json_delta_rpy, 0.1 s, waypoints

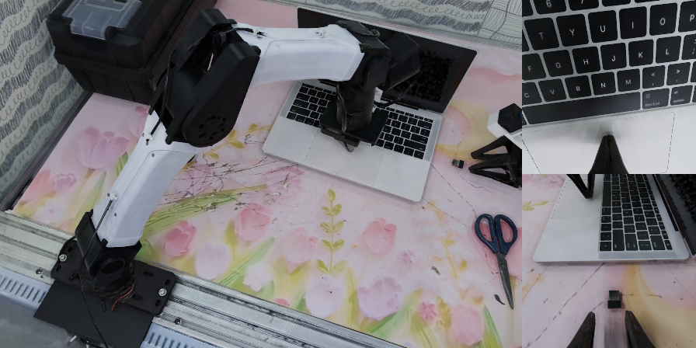R 392 -228 29, 3 81 -58, 100 -6 -3, 30. L 363 -3 24, 8 -7 -99, -18 -98 6, 0. Camera -135 -19 699, 49 20 -85, 33 -94 -3

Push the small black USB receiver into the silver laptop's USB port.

{"right": {"position": {"x": 4.6, "y": 8.6, "z": -0.8}, "rotation": {"roll": 0.3, "pitch": -0.8, "yaw": 0.6}}, "left": {"position": {"x": -4.5, "y": 5.3, "z": -29.3}, "rotation": {"roll": 2.0, "pitch": 2.0, "yaw": 0.8}}}
